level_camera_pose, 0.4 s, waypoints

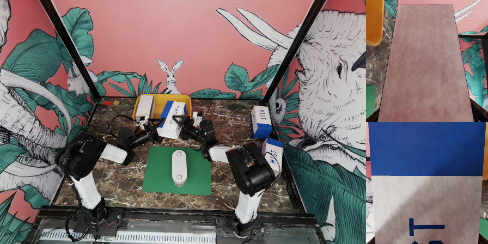R -35 685 515, -79 8 61, 9 100 -1, 79. L -91 685 492, 87 -9 48, -11 -99 1, 94. Camera 878, 0 80 60, 100 0 0
R491671379421508561509600499079 L477671373587491548489401501094

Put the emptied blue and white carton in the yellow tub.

R491671379421508561509600499075 L477672374587492549490401502095
